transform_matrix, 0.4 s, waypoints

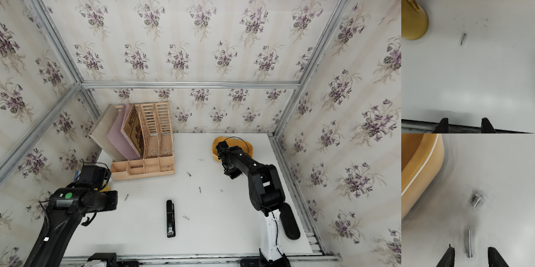R 420 -237 37, 15 -34 -93, -91 -41 0, 29. L 203 307 201, 32 5 -95, 11 -99 -2, 27. Camera -63 -26 883, 68 -3 -73, -2 -100 2
right matrix: 0.378 -0.913 0.151 0.420 -0.847 -0.408 -0.341 -0.237 0.373 0.001 -0.928 0.037; gripper: 0.029
left matrix: 0.941 0.115 0.317 0.203 0.103 -0.993 0.054 0.307 0.321 -0.018 -0.947 0.201; gripper: 0.027

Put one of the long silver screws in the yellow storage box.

right matrix: 0.383 -0.912 0.145 0.419 -0.840 -0.409 -0.356 -0.238 0.384 0.014 -0.923 0.036; gripper: 0.028
left matrix: 0.942 0.078 0.326 0.185 0.070 -0.997 0.035 0.312 0.328 -0.010 -0.945 0.209; gripper: 0.028
